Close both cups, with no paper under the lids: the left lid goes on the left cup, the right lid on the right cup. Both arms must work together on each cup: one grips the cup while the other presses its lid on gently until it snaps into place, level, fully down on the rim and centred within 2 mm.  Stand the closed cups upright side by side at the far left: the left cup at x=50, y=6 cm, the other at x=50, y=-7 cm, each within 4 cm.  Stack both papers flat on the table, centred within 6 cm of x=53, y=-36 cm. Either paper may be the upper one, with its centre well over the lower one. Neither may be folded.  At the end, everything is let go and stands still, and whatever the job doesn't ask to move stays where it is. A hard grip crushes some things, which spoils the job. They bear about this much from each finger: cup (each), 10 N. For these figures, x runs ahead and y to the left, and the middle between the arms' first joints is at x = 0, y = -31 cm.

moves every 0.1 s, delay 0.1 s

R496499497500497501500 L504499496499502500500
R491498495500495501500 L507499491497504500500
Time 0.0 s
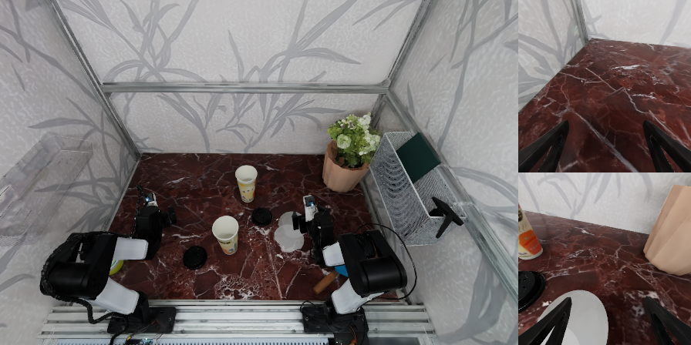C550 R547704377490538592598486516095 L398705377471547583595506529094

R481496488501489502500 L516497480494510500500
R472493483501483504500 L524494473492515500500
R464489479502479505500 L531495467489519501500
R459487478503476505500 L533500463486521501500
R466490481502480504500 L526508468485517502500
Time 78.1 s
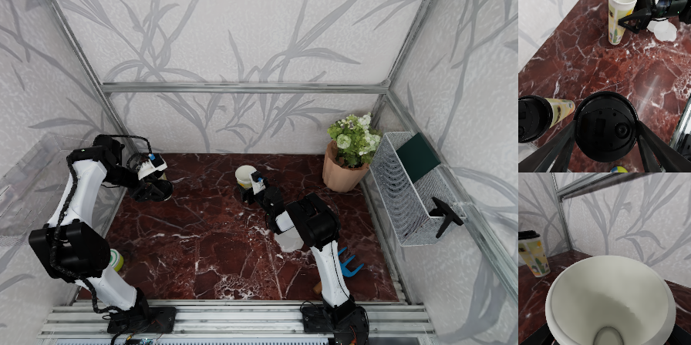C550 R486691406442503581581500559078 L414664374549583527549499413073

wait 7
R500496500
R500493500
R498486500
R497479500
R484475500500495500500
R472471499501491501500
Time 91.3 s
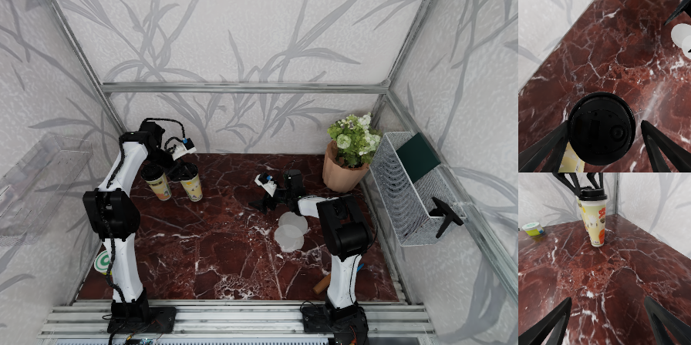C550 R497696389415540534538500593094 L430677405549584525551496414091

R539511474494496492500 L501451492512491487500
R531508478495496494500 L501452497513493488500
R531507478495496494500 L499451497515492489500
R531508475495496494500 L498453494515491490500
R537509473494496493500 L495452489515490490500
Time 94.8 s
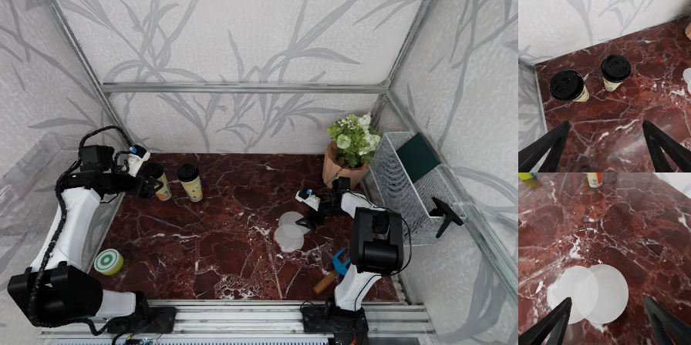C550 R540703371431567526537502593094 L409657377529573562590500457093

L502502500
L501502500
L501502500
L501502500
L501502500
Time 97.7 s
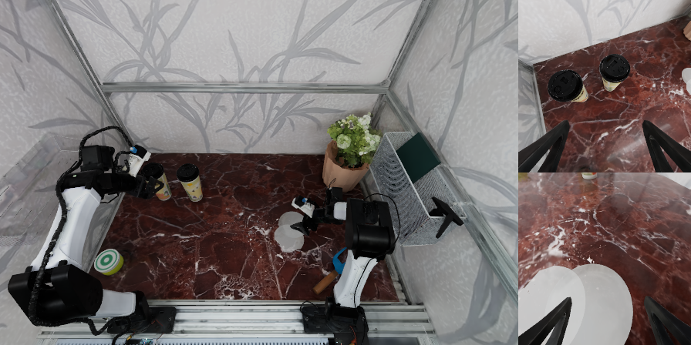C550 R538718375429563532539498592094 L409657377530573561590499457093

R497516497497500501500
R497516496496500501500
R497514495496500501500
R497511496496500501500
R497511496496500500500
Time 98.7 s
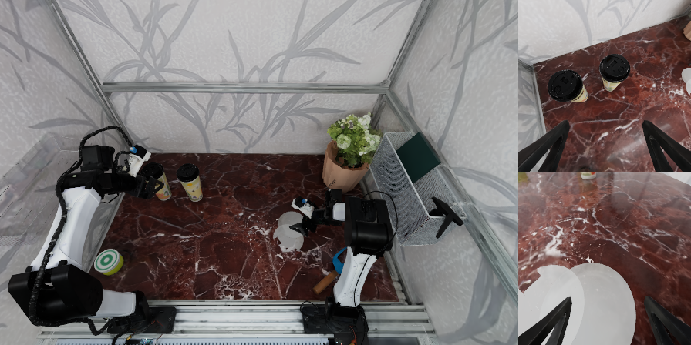C550 R537721376427561532540500592094 L409657377530573561590499457093

R500508496498500498500
R501508496498500497500
R501508496498500497500
R501507496498500498500
R501507496
R501507496
R501507496498500498500
R501507496498500497500
R502507496498500497500
R502507496498500497500
R502507496498500497500
R502507496498500498500
R502507496498500497500
R502506496498500497500
R502506496498500497460
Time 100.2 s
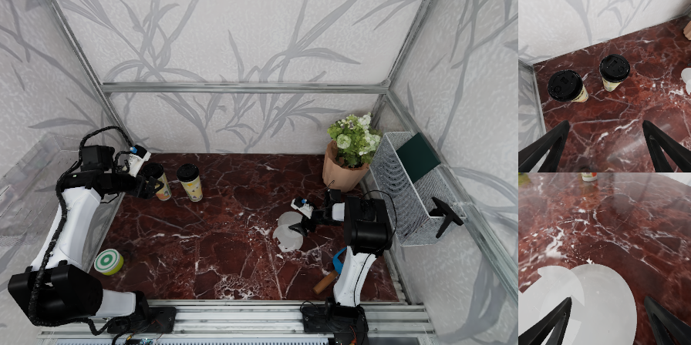C550 R536721376426560531539500592094 L409657377530573561590499457093

R502506496498500497460
R505507498498501496460
R507509496497502495460
R509510498497502495460
R512512499498503493463
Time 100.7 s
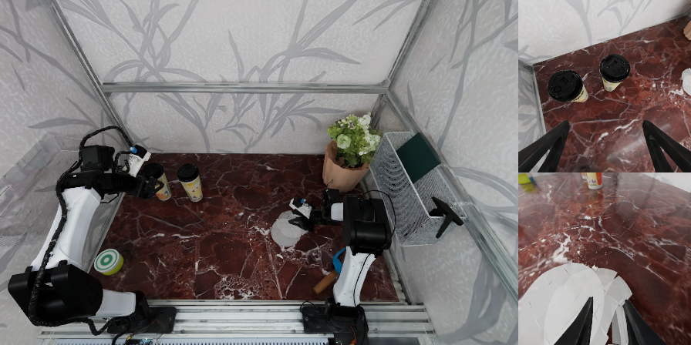C550 R533719375423556530537501593034 L409657377530573561590499457093

R513514497497503493467
R513518495496504492473
R513518495495504492474
R513517495495504492474
R513512495495503492490
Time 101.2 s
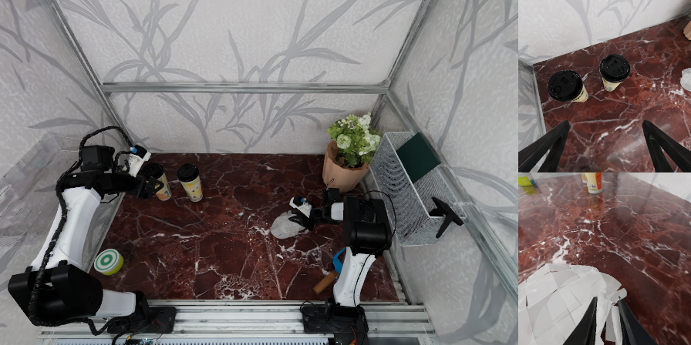C550 R533718376423555531536499593027 L409657377530573561590499457093

R513506496496503493490
R512503497497503493490
R512500497497503493490
R510500501497503493490
R508500504497503494490
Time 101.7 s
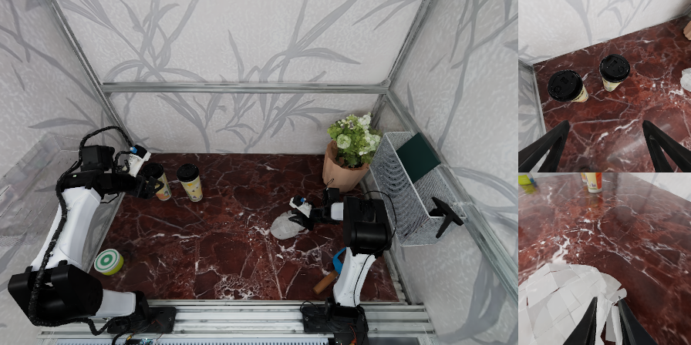C550 R533718376423556531536499593027 L409657377530573561590499457093

R504500509497503494490
R501499513498503495490
R500499516498503496490
R499500517499503497490
R500499516500503497490
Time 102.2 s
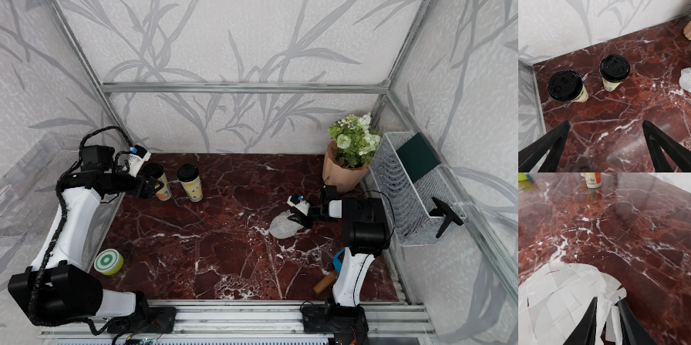C550 R532718377425559529536501593027 L409657377530573561590499457093

R501499515501503497490
R501499516501503497490
R501499517501503497490
R501499517501503497490
R503499515502503497490
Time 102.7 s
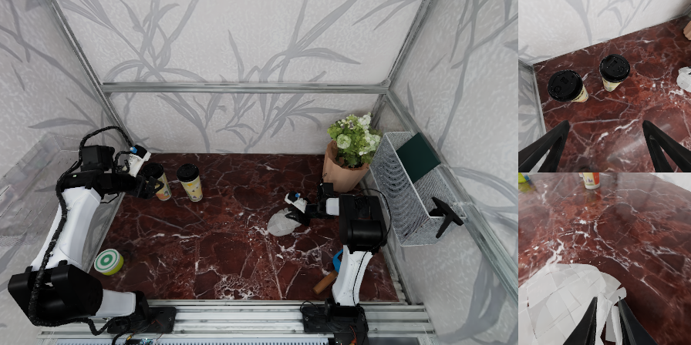C550 R529718380425560528536502593027 L409657377530573561590499457093

R505499513502503497490
R506499512502503497490
R506499512502503497490
R506499512502503497490
R507499511502503497490
R507499511502503497490
R507499511502503497490
R506499511502503497490
R506499509502503497490
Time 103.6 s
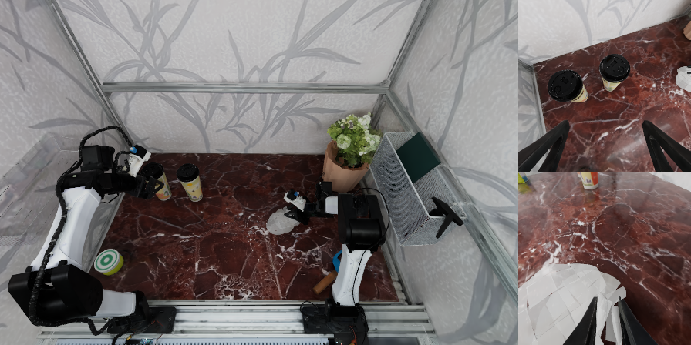C550 R529718382425560528537503593027 L409657377530573561590499457093

R506499507502502498490
R505499505502502498490
R504499504
R502498503
R502498502
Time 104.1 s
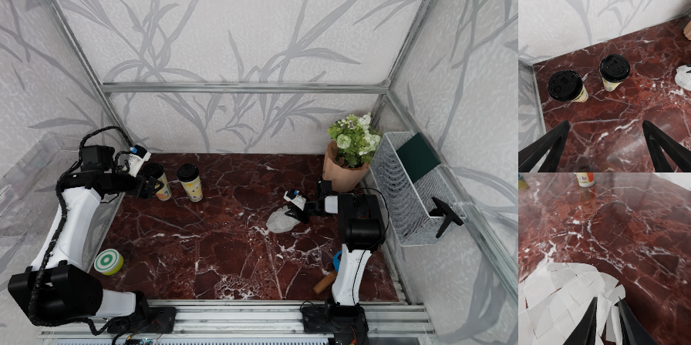C550 R530718383427561529538502592027 L409657377530573561590499457093

R501498501
R501498501
hold
hold
hold
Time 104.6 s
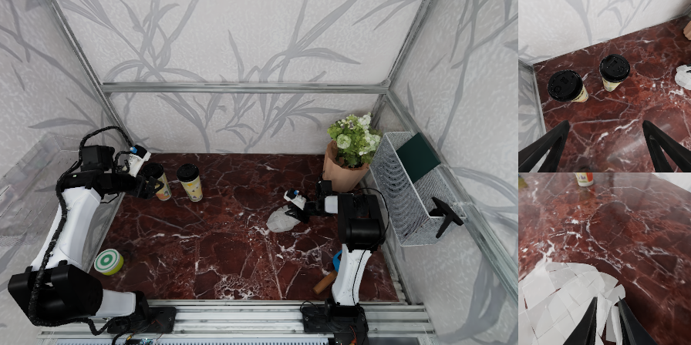C550 R530718383427562530538501592027 L409657377530573561590499457093

hold
hold
hold
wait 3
R500499498
R499499498
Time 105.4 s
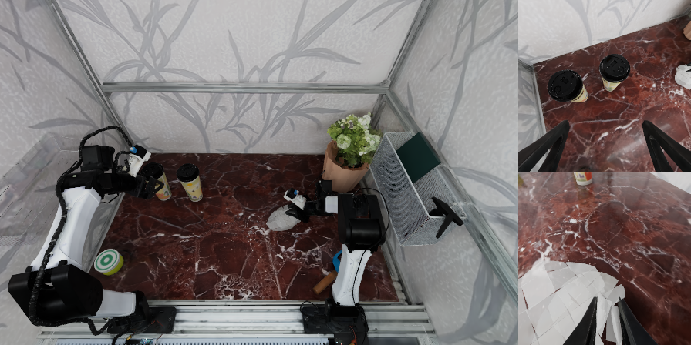C550 R530718384428562531539499592027 L409657377530573561590499457094

R499499498
R499499498
R499499498
R499499498
R500498499500499501514
R500497501
R502496504500499501526
R499492506499498503515
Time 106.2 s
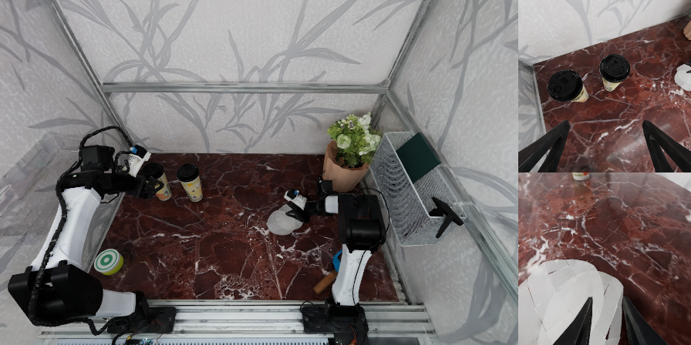C550 R532719384431565532541498591046 L409657377530573561590499457093

R496488508500497505508
R495487509500497506500
R493491505500497506500
R492494501499497506500
R491491500499496506500
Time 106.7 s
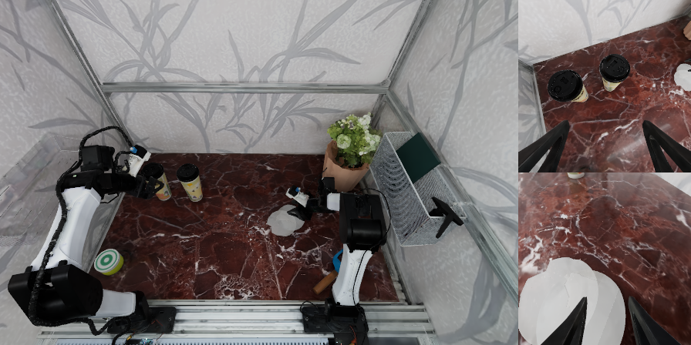C550 R534717386432565533541497591054 L409657377530573561590499457094

R491486500499496506500
R495474501498497505517
R499463501498497504517
R505456501498497502509
R509453500498497500500
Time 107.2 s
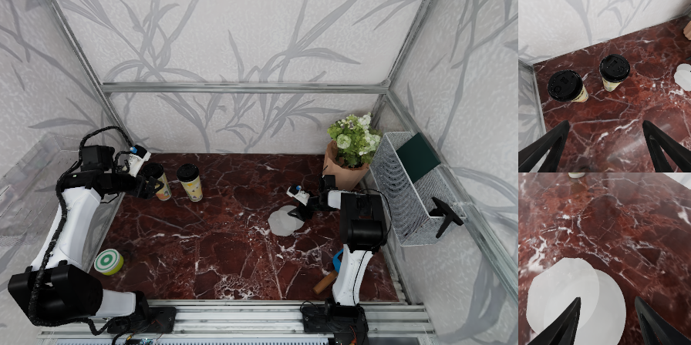C550 R535715386433567530541500591070 L409657377530573561590499457093

R504464498498496501500
R498477495497496503500
R492487493497496505500
R490488495498497505500
R490486499501497506500
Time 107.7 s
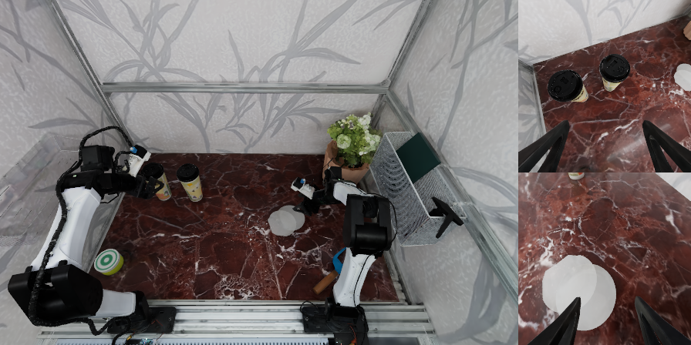C550 R540708386436571527540501592070 L409657377530573561590499457094

R490485501502497506500
R491485502502497506500
R491486502502498506500
R493490501502498505500
R496494499501499503500
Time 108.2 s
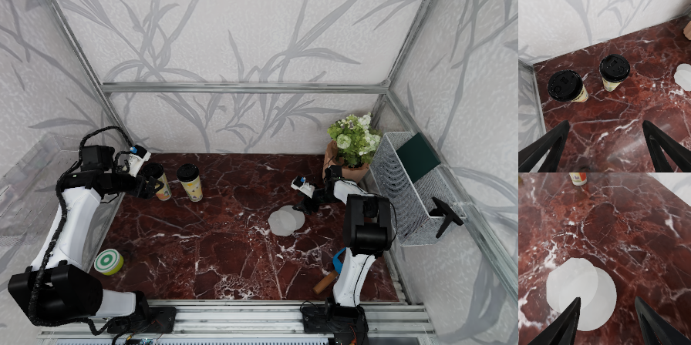C550 R538705386433569527539502592070 L409657377530573561590499457094

R498497499
R499498500
hold
hold
hold
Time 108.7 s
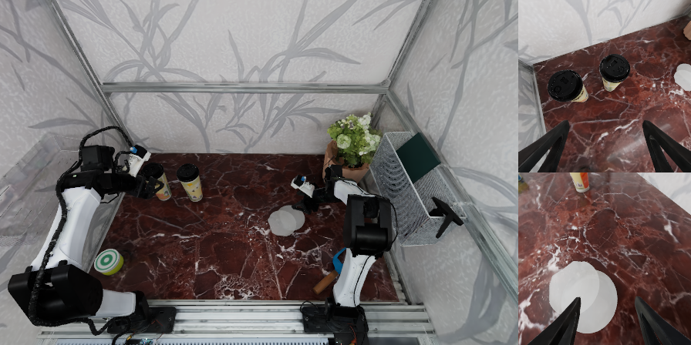C550 R538704386431567527538502592070 L409657377530573561590499457094

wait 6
R501504499500504500500
R501507499500508500500
R502512497501516501505
R502516499502522501505
R503517502503526502505
R505515509505529502500
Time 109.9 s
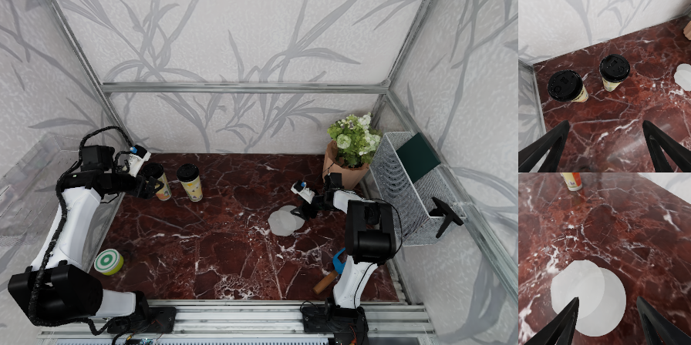C550 R537708382434567535550504586075 L409657377530573561590499457094

R507513514507530502500
R509511515508531501500
R509509516508530501500
R510508516508528501500
R510501517508522501500
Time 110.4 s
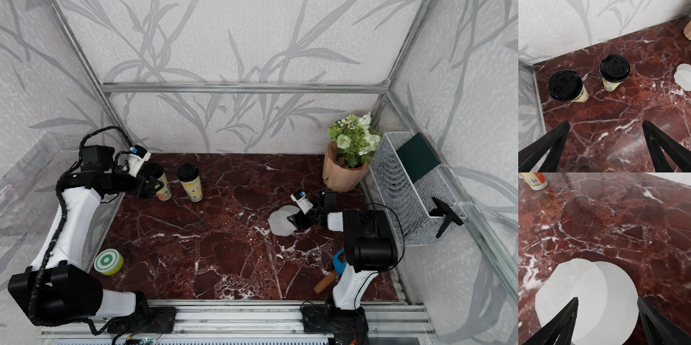C550 R537718380449566555576504565077 L409657377530573561590499457094

R509501516507515500500
R508504514506510500500
R506509509504507500500
R505515504501505499500
R504516501500504499500
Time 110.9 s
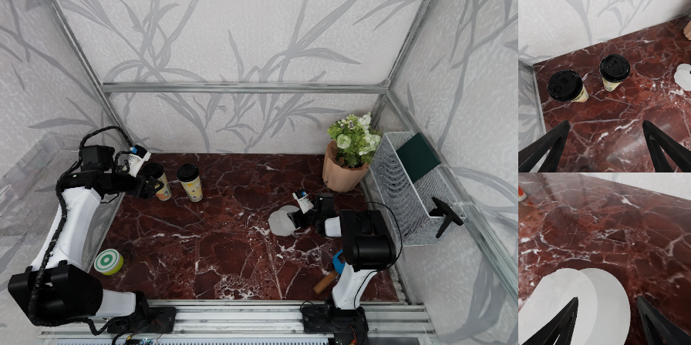C550 R539718383455562564583501556077 L409657377530573561590499457094

R503514501500504499500
R503515501500503499500
R503516500500503499500
R503514500
R503511500500503499500
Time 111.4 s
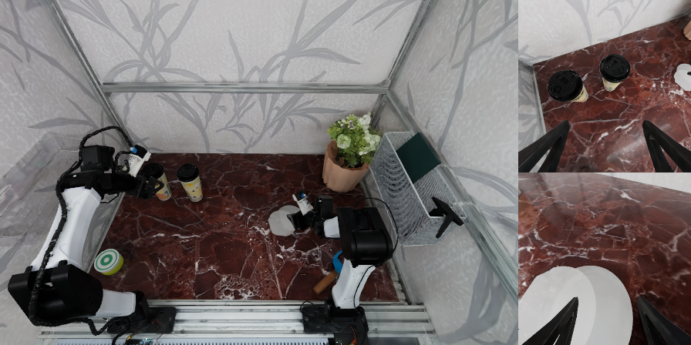C550 R539720383456562565583501556077 L409657377530573561590499457094

R503509501
R503510500
R503510500
R503510500
R503509499
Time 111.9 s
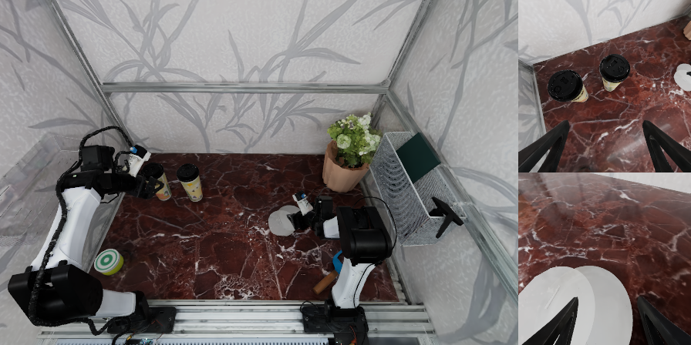C550 R539720384456561566584501555077 L409657377530573561590499457094

R503508498
R503508497497501498500
R503508496497501498500
R503507496497501498500
R503507496497501498500
R503507496497501498500
R502507496497501498500
R502507496497501499500
R502506497497501499500
R502506497497501499500
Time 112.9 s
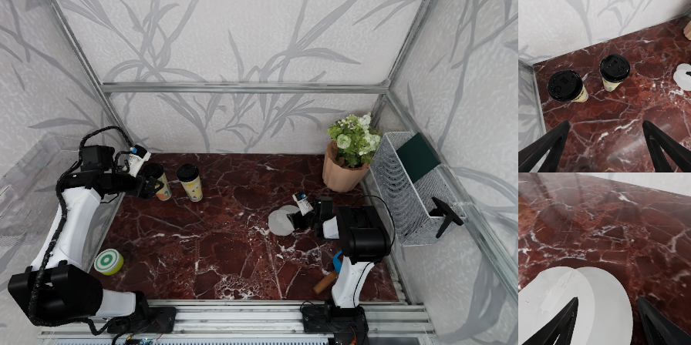C550 R539721384456560567584501554077 L409657377530573561590499457094

R502506497
R502506497
R502506497
R502506497
R502506496497501499500
R502506496497501499500
R502505496497501499460
R502505496497501499460
R504506495497501499460
R498506492495498501462
R496507490495497502470
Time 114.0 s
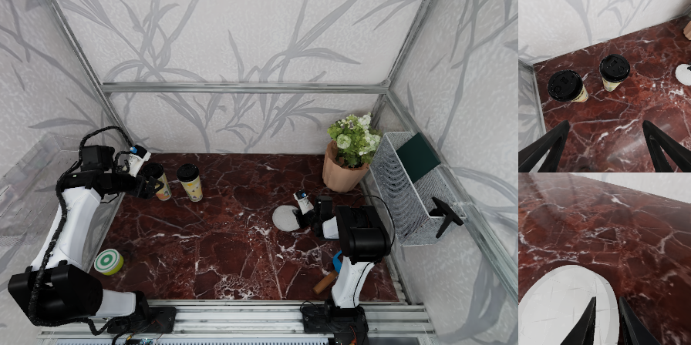C550 R541720386462560570586496551020 L409657377530573561590499457094

R494506489495496502492
R494505490495496503492
R494505490495496503492
R494504491496496503492
R494503492496497502492
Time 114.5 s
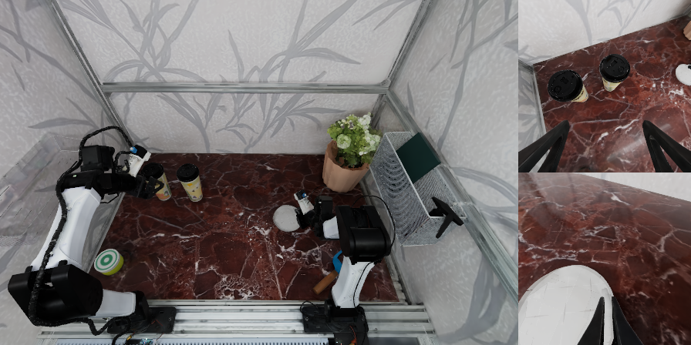C550 R541721386461561569586497551010 L409657377530573561590499457094

R494497493497497502492
R494491494498497502492
R495490495498497502492
R496488498
R493488506
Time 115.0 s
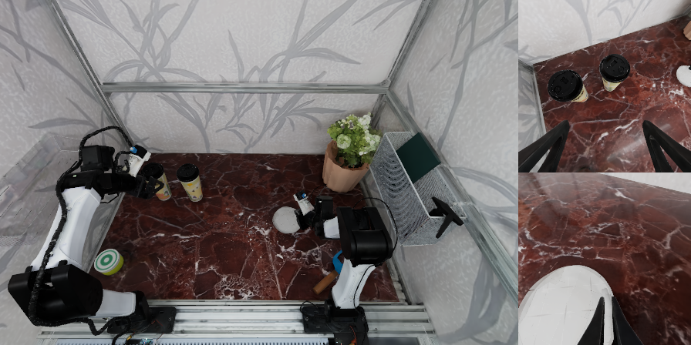C550 R540720383459564566585500553010 L409657377530573561590499457094

R491488512503499501492
R488488517504499501492
R486488520505499501492
R486489522505500501492
R489489521505501501492
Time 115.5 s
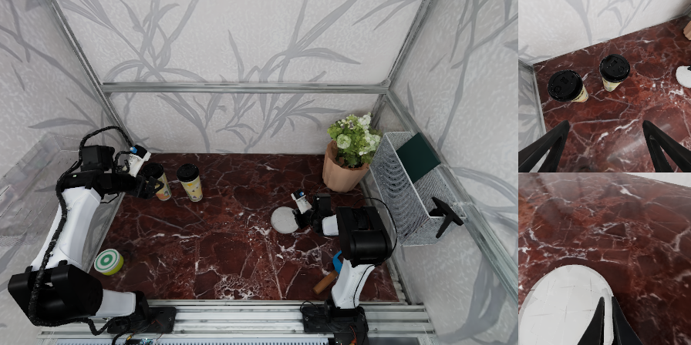C550 R537720385457565563583501555010 L409657377530573561590499457094

R491488520505502501492
R492488520506502501492
R492488521506502501492
R492488522506502501492
R494488520506503501492
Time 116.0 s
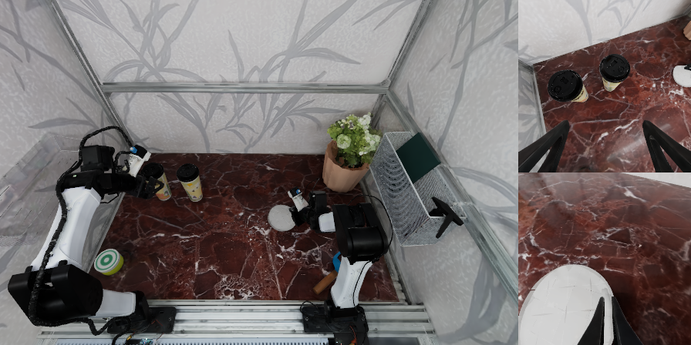C550 R534720387456565562583502556010 L409657377530573561590499457094

R496488518506503501492
R498488516506503501492
R498488516507502501492
R498488516507502501492
R498488516507502501492
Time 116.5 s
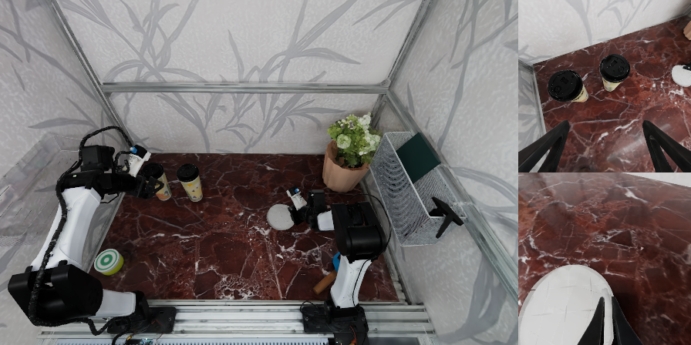C550 R534721388456565562583503556010 L409657377530573561590499457094

R499488515506502501492
R500488512506502500492
R501489511506502500492
R501489509506501500492
R501489508505501501492
